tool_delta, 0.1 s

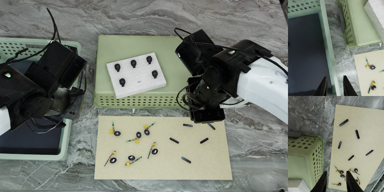R 163 595 253, 0 100 10, 11 9 -99, 33. L -148 580 265, 3 91 41, 98 5 -18, 26. Camera 712, 5 90 44, 100 -6 0

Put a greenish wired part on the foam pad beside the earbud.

R500500500500500500501 L473532488499483508501
